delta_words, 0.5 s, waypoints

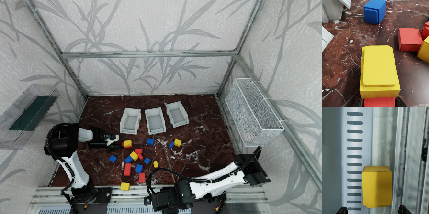R 9 820 69, -31 95 -2, -6 0 100, 50. L -262 867 386, 91 40 11, 12 0 -99, 31. Camera 886, -1 78 63, 100 1 0

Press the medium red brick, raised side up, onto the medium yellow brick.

R left 12 near 1 tipnear 1 cw 2 tipleft 4 open 1 L tipaway 0 close 31
